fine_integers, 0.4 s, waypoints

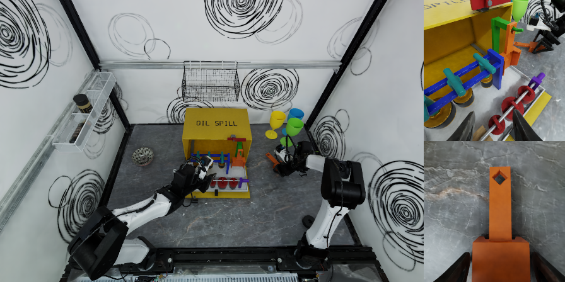R 426 -323 18, 43 27 -86, 54 -84 1, 73. L 310 58 164, 67 -61 -42, -67 -74 -1, 43. Camera -119 63 901, 64 -2 -77, -1 -100 1
42629,-32253,1832,-27879,-8137,-7557,7307,31045,5828,16367,22057,-8606,14080,4287

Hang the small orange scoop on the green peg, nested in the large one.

42623,-32342,1525,-28033,-8006,-7519,7364,31053,5827,16362,22072,-8595,14060,4258
